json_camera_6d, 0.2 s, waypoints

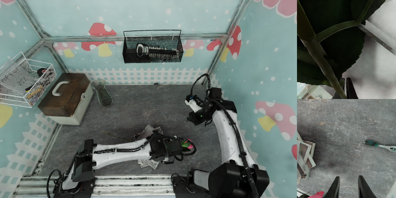R 242 106 686, -18 31 93, 89 -36 29, 29. L 16 245 672, -11 15 98, -14 98 -16, 2. Camera 796, 0 -62 -78
{"right": {"position": [0.242, 0.106, 0.686], "rotation": [-0.425, -0.881, 0.206, 0.886, -0.359, 0.293], "gripper": 0.029}, "left": {"position": [0.016, 0.245, 0.672], "rotation": [0.984, 0.158, 0.087, -0.143, 0.976, -0.165], "gripper": 0.002}}

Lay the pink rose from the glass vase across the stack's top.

{"right": {"position": [0.241, 0.107, 0.686], "rotation": [-0.437, -0.877, 0.201, 0.880, -0.370, 0.299], "gripper": 0.030}, "left": {"position": [0.014, 0.242, 0.670], "rotation": [0.984, 0.156, 0.091, -0.141, 0.978, -0.154], "gripper": 0.000}}
